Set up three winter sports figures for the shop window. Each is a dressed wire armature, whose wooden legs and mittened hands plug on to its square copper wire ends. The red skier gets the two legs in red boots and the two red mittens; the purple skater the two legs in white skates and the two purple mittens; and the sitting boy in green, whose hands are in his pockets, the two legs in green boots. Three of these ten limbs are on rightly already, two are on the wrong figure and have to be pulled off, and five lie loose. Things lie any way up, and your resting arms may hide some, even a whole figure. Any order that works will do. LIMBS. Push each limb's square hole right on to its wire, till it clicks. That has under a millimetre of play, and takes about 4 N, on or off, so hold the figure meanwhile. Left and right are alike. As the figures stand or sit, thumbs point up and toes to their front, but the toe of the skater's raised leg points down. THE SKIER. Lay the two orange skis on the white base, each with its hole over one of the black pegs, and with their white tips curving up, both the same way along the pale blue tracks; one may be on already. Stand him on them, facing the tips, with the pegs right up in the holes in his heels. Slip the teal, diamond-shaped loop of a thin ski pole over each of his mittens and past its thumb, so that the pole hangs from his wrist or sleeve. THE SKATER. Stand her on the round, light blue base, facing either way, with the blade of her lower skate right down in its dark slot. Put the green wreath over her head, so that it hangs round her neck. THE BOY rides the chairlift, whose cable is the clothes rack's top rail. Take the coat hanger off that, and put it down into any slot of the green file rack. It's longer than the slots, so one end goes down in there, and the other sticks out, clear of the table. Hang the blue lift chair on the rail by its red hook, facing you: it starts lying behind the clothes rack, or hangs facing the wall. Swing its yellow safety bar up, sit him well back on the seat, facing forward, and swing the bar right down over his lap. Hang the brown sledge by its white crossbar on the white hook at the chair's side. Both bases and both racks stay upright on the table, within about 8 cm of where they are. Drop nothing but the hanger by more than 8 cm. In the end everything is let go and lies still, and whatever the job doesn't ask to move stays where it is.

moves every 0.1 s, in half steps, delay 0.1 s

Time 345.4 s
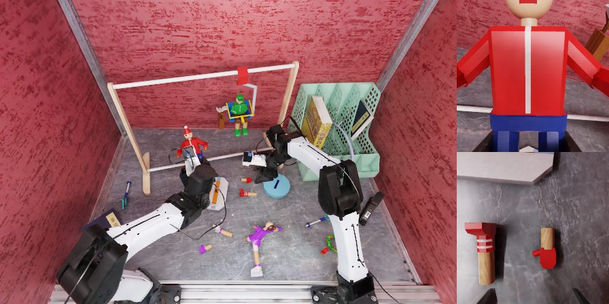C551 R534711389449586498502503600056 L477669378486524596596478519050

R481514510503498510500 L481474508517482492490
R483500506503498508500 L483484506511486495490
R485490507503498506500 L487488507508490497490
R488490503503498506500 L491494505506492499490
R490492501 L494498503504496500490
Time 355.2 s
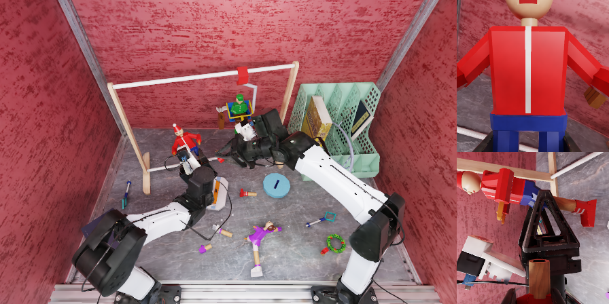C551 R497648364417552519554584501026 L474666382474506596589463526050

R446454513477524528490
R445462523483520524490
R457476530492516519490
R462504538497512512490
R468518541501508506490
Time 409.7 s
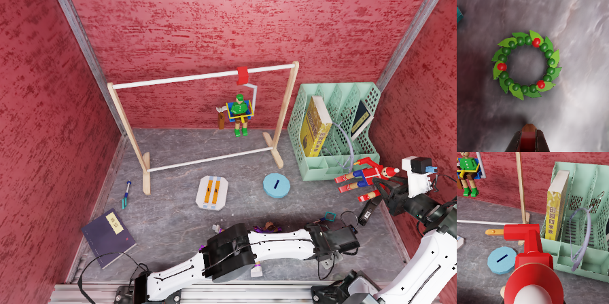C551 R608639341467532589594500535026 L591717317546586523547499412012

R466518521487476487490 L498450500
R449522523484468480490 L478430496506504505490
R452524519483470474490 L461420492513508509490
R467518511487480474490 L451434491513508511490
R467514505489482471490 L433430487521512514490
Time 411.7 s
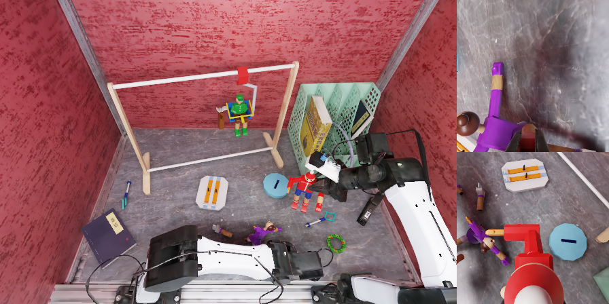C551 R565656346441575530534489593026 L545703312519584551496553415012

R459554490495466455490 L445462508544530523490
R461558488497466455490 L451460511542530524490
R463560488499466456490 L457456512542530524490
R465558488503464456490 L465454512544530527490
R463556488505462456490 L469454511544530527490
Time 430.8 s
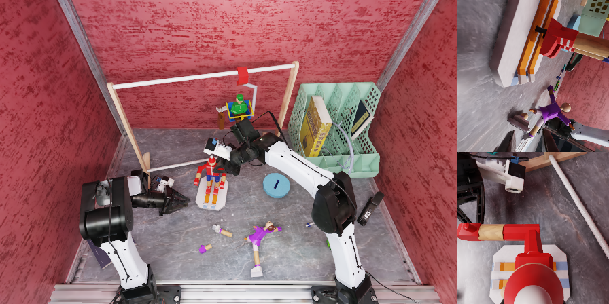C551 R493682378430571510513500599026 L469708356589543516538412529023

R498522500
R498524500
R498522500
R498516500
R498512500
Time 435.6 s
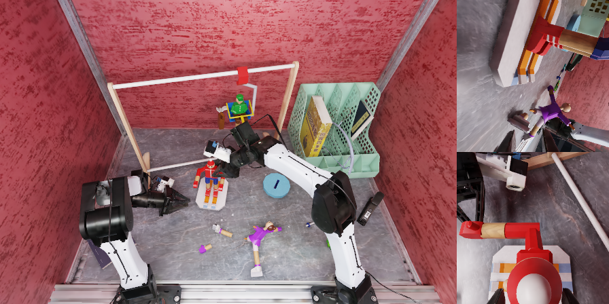C551 R492685378429570508512500599043 L469708356589543516538412529023

R500504500
hold
hold
hold
R516478498504498502500 L473496511511496513500
R533456493508496503500 L443492522519492526500
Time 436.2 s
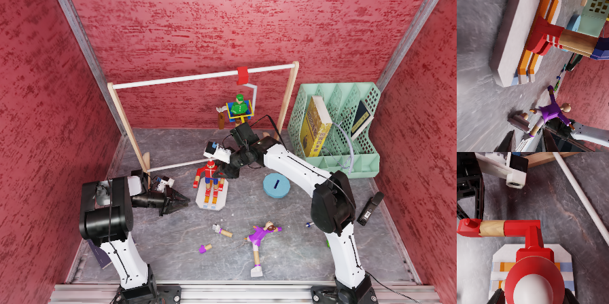C551 R492686378430571508512501599043 L468709356589543516538412529023

R545448491504498500500 L419484530526490539500
R557436490500502502500 L400472538533488548500
R545436491 L395464539535488554500
R529446489 L396464536532490556500
R514460485 L394470529528490557505
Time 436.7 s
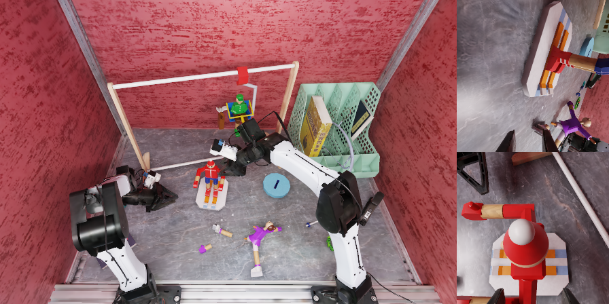C551 R498683378431572509513500599043 L455707360576559528554419522023

R508470485 L392474529526490557505
R508472485 L393476527526490559505
R505470486 L392476529528490559500
R505472488 L390476531530492561500
R503474494 L388476537532492564500
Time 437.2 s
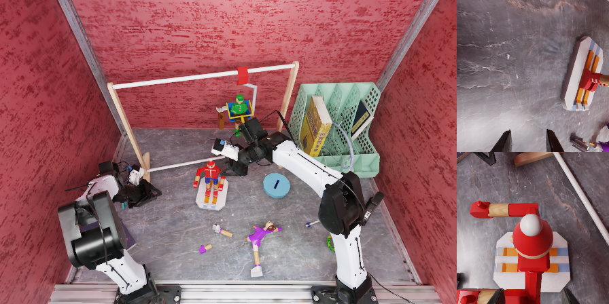C551 R499681377430571508512501599043 L438706363554575539575437518029

R502486498 L385482538529492565500
L385484538529494565500
R502508502 L386490536529494567506
R502508502 L386494534529494567506
R502506502 L386500536527496567500
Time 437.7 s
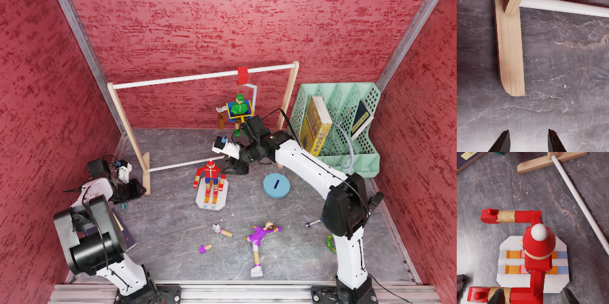C551 R499678376429570508511500599043 L421708367526583550592463514033

R502504502 L383502542529496569500
R500504502 L396512554526496561500
R500504502 L412528557521498550500
R500504502 L433518549516498536500
R500504502 L452498535515498526500
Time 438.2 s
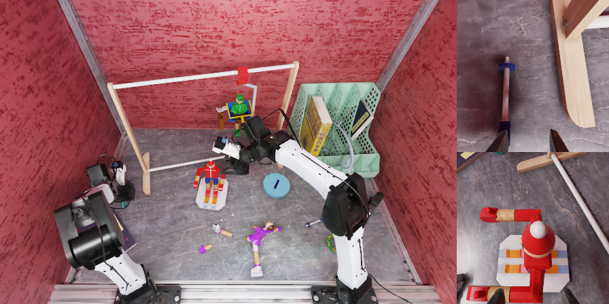C551 R500678376429570508512500599043 L407716372502582557599490511035

R500504502 L465476527516498520500
L471472523514496516500
R500504502 L476476518511496511500
R500504502 L478478514509496509500
L483482512507498507500
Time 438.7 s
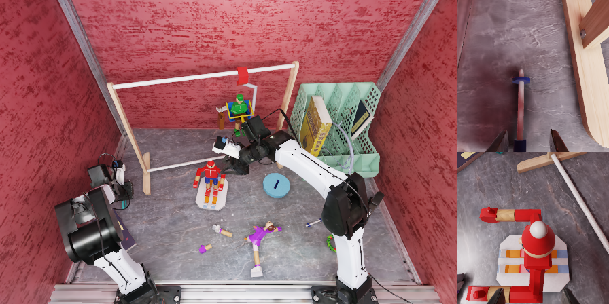C551 R500678376429570508512500599043 L404716374497580559599496511035

L487484509507498507500
L489486507506498505500
L494488503
L496492500
L500492500
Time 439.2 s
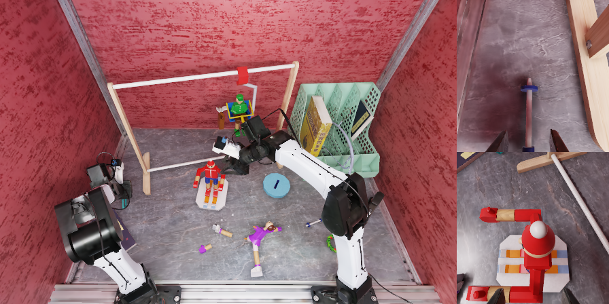C551 R500678376429570508512500599043 L402715376494579562599498512035

L500494500
hold
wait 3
L501514510
L500526518
L498528520
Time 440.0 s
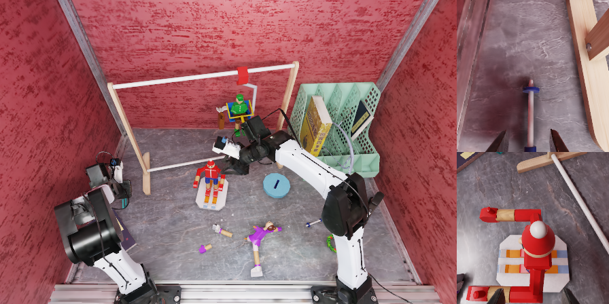C551 R500678376429570508512500599043 L402714376493578562599499512035

L500536524
L500534524
L497528528
L499520526
L497518526
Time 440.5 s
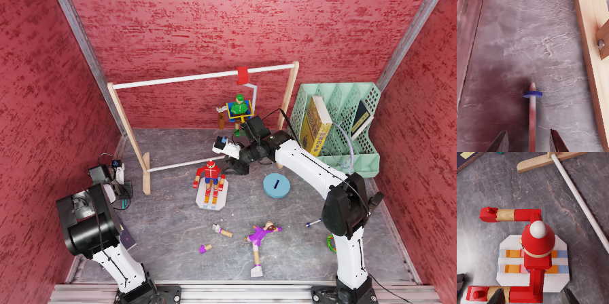C551 R500678376429570508512501599043 L401719378493579562599499512035

L499518526
L499522526
L501524526
L502520522
L500514518
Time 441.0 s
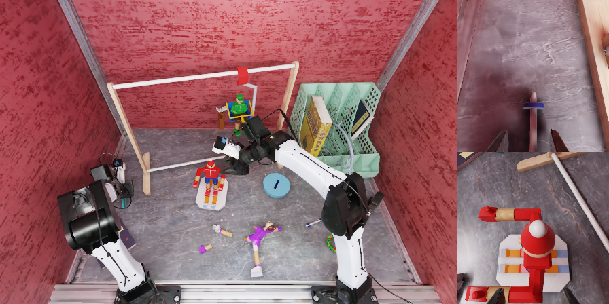C551 R500678376429570508512501599043 L400721380493578562599499512035

L501510514
L501510514
L501512512
L501512512
L503510510
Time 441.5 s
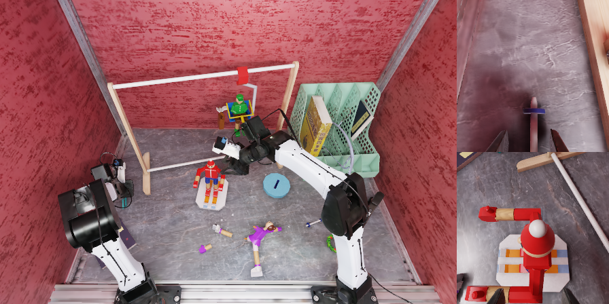C551 R500678376429570508512501599043 L400722381493578562599499512035

L503506506
L502502502
hold
hold
hold
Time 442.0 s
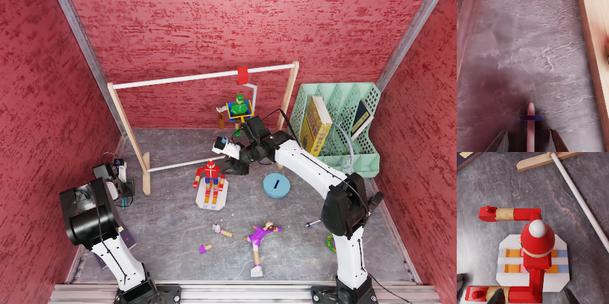C551 R500678376429570508512501599043 L401723382493578562599499512035

L500502500498500500465
L500502500498500500465
L500502500498500500486
L502502496
L502502496
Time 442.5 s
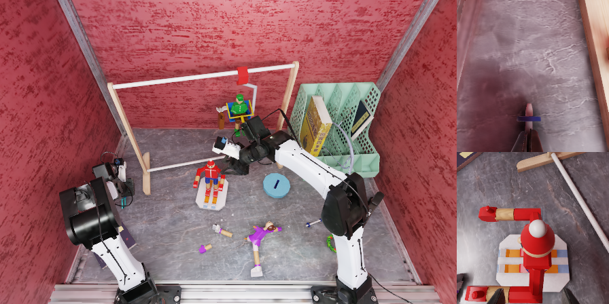C551 R500678376429570508512501599043 L400723383493578562599499513005

L502502496
L502502496
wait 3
L502474498
L502448498
L512418483499496494496
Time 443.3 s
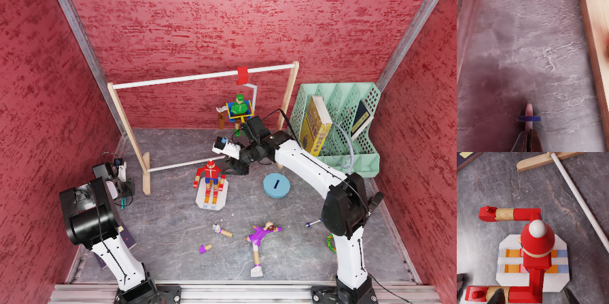C551 R500678376429570508512501599043 L401723382494579561599498513005

L519388472499492488496
L535396455496484476496
L550422443490480465496
L548464447487484467496
L558484444484482462496
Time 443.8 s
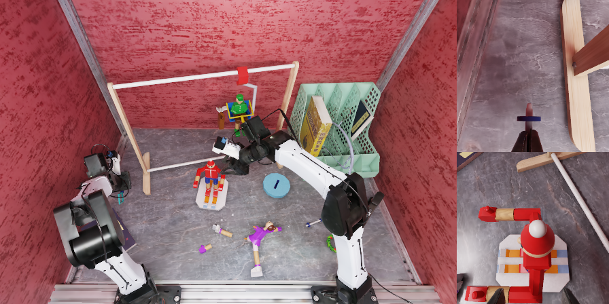C551 R500678376429570508512501599043 L404706377496581559598490520005

L566482444486478458496
L574472445487476454496
L580470446487474452496
L582482444481472450496
L584490446479472448496
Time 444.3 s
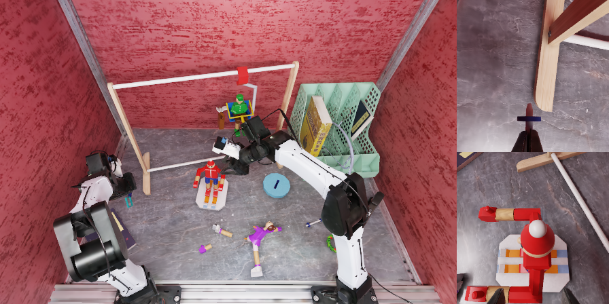C551 R500678376429570508512501599043 L415702369508585552589471534005

L584492448477472447496
L583492452477472447496
L585492458475472449496
L584492460473472449496
L584492464471472451496
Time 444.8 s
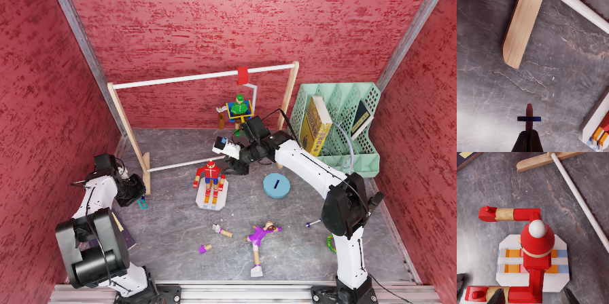C551 R500678376429570508512501599043 L429701362524588542572455553005

L582492468471472453496
L581492472468472455496
L579494476466474456496
L579498478462474456496
L576504480458474457496
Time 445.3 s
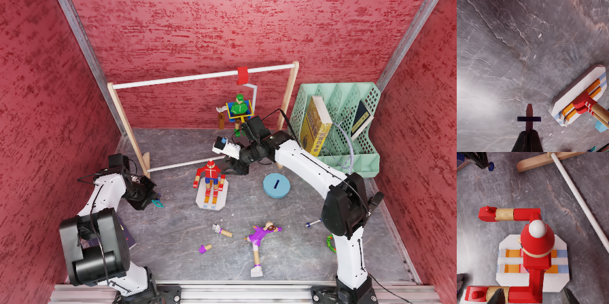C551 R500678376429570508512501599043 L443701358540586530551451571005

L576508480456476459496
L576508480454476461496
L576510482451476465496
L576512480449478467496
L574516480447478468496
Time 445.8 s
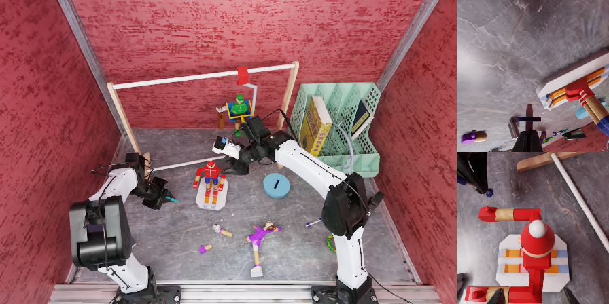C551 R500678376429570508512501599043 L457704356554583515532463587005

L575518478447478470496
L568518481448480475496
L560514482452482479496
L550510485458484482496
L536504486467488485496
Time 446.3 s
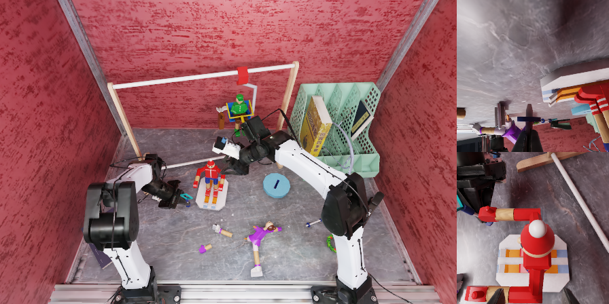C551 R500678376429570508512501599043 L469709355563577499521485597005

L527500491473490487496
L521496496479492490496
L520496500481494492496
L518498498481496492496
L519498496481496492496
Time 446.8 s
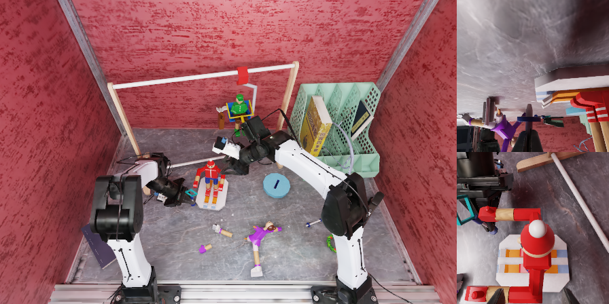C551 R500678376429570508512501599043 L473710358566575494517492598005

L517500494481496492496
L515498493483496492496
L513496489485496492496
L510496485484498494496
L508496481486498495496
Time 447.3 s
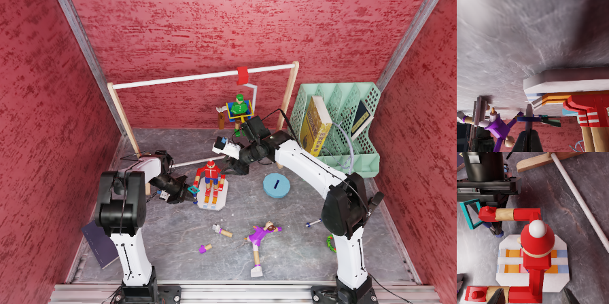C551 R500678376429570508512501599043 L475711360567574493516495599005

L508496481486498495496
L506496481486498495496
L506496481486498495496
L506498483488498495496
L505498488492498495496
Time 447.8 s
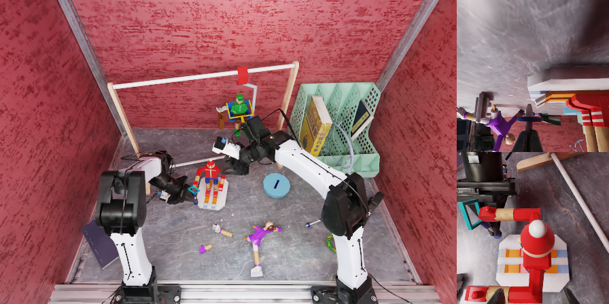C551 R500678376429570508512501599043 L475711359568573491515498599005

L503500492
L501500494
L500502496
L498504496
L498504498
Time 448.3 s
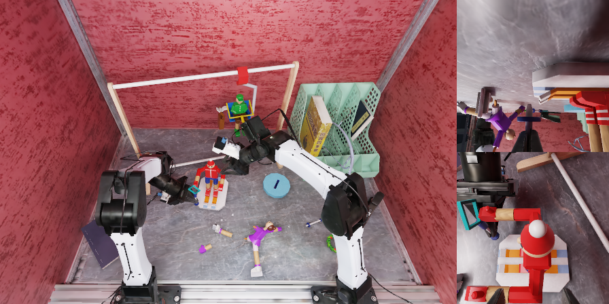C551 R500678376429570508512501599043 L476710358569571489515501599005

L498504498
L498504498
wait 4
L501500508
L503500514
L504498521
L503492528
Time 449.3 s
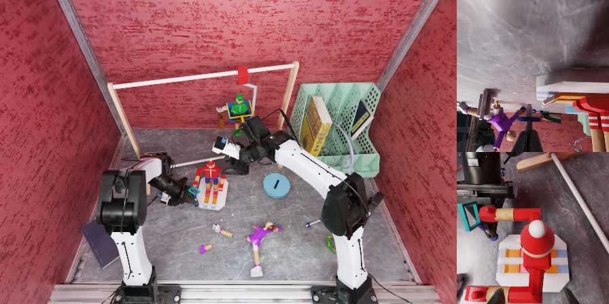C551 R500678376429570508512501599043 L476712358569571488515502599005

L503488528
L503488526
L504488524
L504490521
L502490516
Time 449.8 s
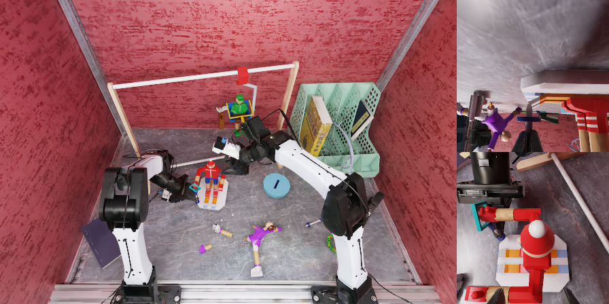C551 R500678376429570508512501599043 L476712362569571489515501599005

L503490510
L501490508
L501490510
L501490510
L501490508
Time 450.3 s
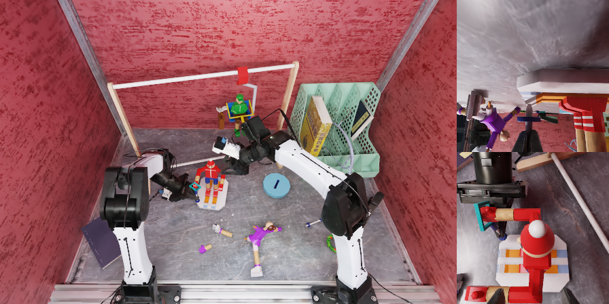C551 R500678376429570508512501599043 L476711362569571489515501599005

L502494504
hold
hold
hold
hold
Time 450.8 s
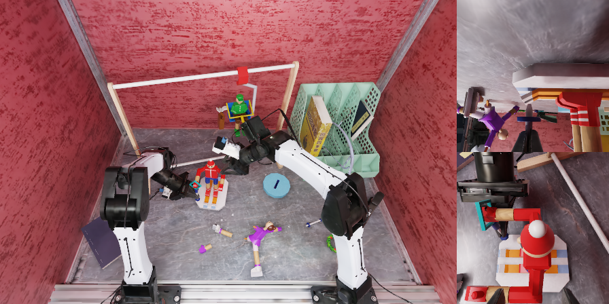C551 R500678376429570508512501599043 L477710363569571489515501599005

L501500506
L503498514502498500496
L504498519
L504498519
L504502521
L504504519
L503504512
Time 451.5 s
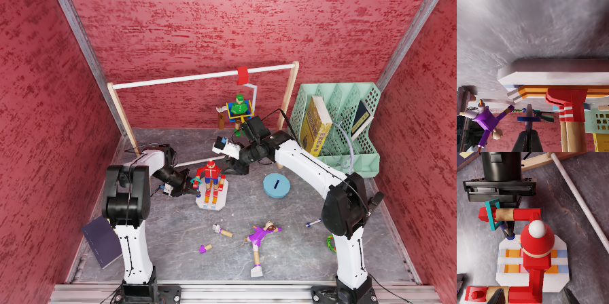C551 R500678376429570508512501599043 L477710367569572490514500599005

L501506510
L501508510
L501508510
L501512508
L501514508
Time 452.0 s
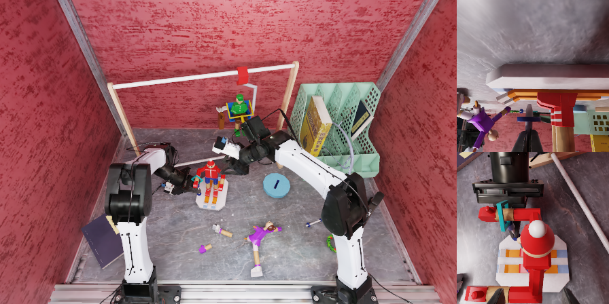C551 R500678376429570508512501599043 L478711369569572490514500599005

L501512506
L501508506
L501504506
L501502506
L501502506
L501502506
L501502506
